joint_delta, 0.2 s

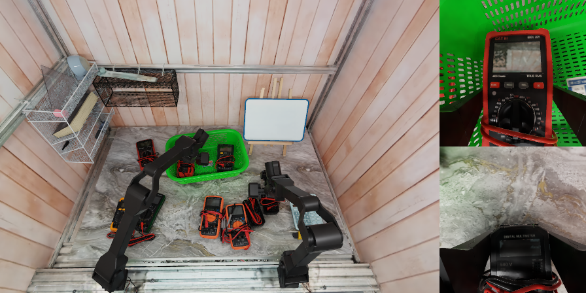R joints 6 93 45 -19 3 6, 335 -280 17, 40 -1 -92, -2 -100 0, 60. L joints -31 142 125 -59 -23 -27, 491 91 46, 39 23 -89, 4 -97 -24, 86. Camera -116 -59 907, 63 -1 -78, -1 -100 0

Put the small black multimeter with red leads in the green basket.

R500500500500500500459 L499498497499500499500
